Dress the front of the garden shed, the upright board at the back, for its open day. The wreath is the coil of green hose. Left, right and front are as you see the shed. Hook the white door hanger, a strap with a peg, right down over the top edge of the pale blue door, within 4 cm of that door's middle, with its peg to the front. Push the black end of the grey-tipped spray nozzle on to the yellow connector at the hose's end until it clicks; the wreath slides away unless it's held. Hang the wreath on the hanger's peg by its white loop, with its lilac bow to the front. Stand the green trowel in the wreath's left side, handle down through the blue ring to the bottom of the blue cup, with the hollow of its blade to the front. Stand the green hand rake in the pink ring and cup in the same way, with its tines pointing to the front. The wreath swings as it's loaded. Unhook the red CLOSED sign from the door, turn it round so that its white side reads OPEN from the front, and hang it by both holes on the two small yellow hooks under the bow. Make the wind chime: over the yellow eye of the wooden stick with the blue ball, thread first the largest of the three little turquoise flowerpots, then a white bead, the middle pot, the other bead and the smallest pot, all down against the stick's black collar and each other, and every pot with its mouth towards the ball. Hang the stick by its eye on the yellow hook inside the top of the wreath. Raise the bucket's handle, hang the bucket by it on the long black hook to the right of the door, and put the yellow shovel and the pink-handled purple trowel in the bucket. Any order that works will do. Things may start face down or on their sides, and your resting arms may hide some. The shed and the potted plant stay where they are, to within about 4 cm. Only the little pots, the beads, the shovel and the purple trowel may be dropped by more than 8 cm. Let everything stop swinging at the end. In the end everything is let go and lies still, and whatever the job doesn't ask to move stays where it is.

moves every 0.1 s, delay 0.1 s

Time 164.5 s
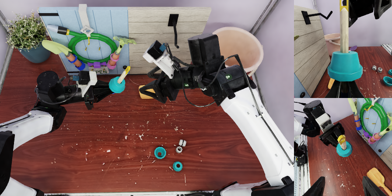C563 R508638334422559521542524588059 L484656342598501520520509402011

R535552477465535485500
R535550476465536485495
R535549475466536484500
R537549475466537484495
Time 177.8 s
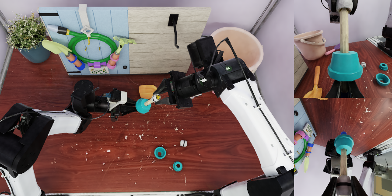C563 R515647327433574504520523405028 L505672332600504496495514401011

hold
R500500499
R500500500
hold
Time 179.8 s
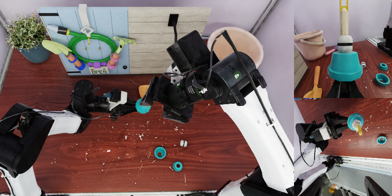C563 R510632309455589505588545486069 L505672332600504496495514401011

R500539485516455479500
R503539486515455480500
R503539487515454481500
R504539489513455482500
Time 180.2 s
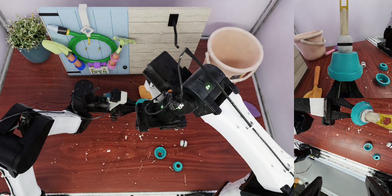C563 R510642303470596499592529525069 L505672332600504496495514401011

R504536492513455485500
R505534495512456487500
R505534496511457488500
R505533496510457488500
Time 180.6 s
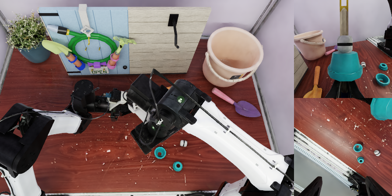C563 R511655298488599497576511564069 L505672332600504496495514401011

R505533497510456489500
R507534498509454489500
R508536499508452488500
R509536501507451488500
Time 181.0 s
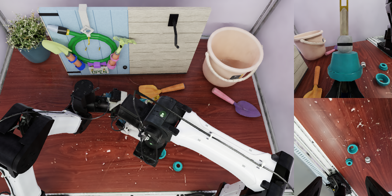C563 R514669294504600500538498593069 L505672332600504496495514401011

R508537501506450488500
R509537503505450488500
R508536505504449488500
R508535508504449487500
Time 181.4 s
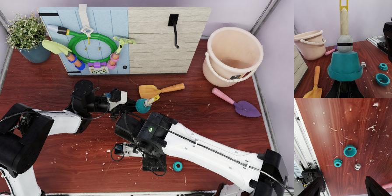C563 R518681293516599507490495599069 L505672332600504496495514401011

R507534509503448487500
R507534510503448486500
R507534511503448485500
R504524510502462488500
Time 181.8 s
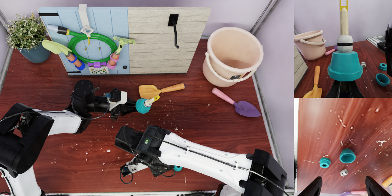C563 R520691294520596518445496583069 L505672332600504496495514401011

R502514508502476492500
R500507507501488495500
R502506503501493495500
R505507501500495495500
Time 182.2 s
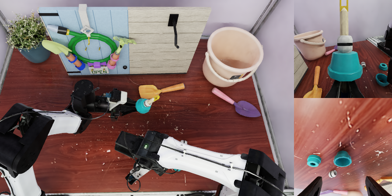C563 R519693296519595524431496572069 L505672332600504496495514401011

R505507500500497495500
R505506499499498496500
R504504499499499497500
R503502499
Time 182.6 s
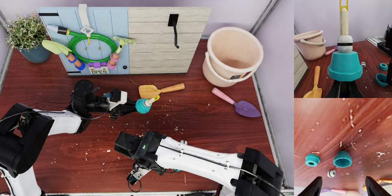C563 R520694296522595524429499570069 L505672332600504496495514401011

R502501499
R502501499
hold
hold
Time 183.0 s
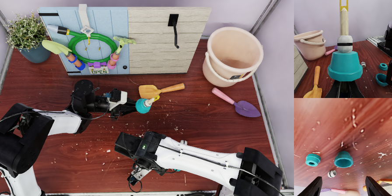C563 R520695296523594524428499570069 L505672332600504496495514401011

hold
R503509502
R506517505
R505516505
R502516507
R499514510502501503500
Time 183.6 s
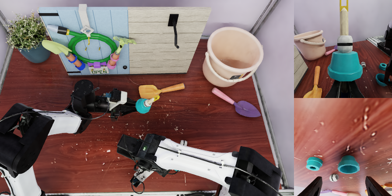C563 R523699296525594523428502569069 L505672332600504496495514401011

R499515510502502503500
R499513509502501502500
R498511509502501502500
R499509508502501502500
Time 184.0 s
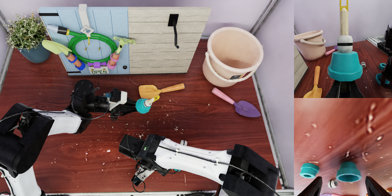C563 R524704297524594523428502569069 L505672332600504496495514401011

R499508508
R500507508
R500507508
R500506507
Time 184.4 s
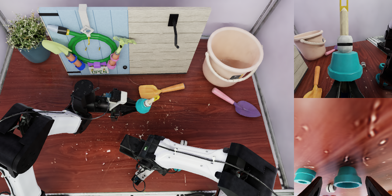C563 R524706298524594524428501569069 L505672332600504496495514401011

R500504506
R499501505
R499500505
R499500504
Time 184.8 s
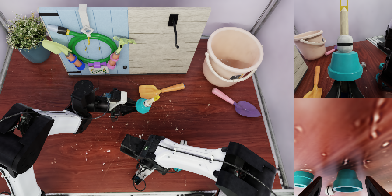C563 R524707298524594524428500569069 L505672332600504496495514401011

R500500504501501501480
R500500504500501501480
R500500503500501501489
hold
